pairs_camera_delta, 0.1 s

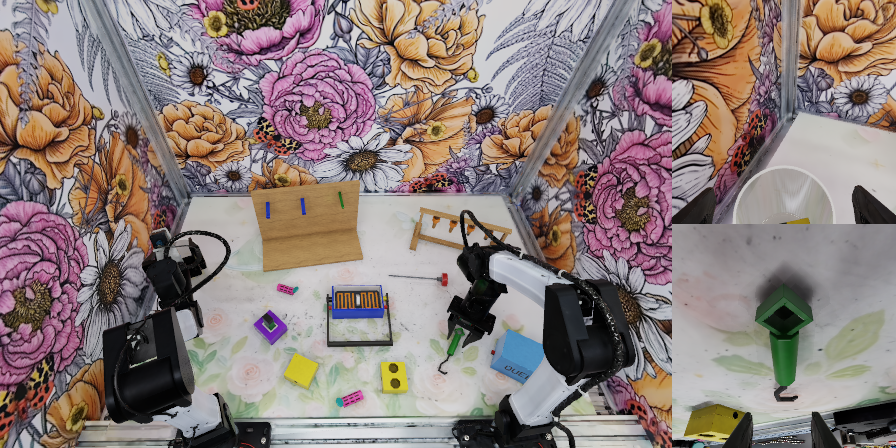R 295 277 848, -23 85 48, 83 43 -36, 34. L -406 60 876, -39 -60 70, 92 -30 26, 81. Camera 880, 0 -65 -76

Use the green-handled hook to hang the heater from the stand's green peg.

R: position x=+0 y=+8 z=+17 rotation rx=+1.9 ry=-0.2 rz=-0.5 | L: position x=+0 y=+0 z=+0 rotation rx=-0.1 ry=+0.0 rz=-0.1 grip=-1
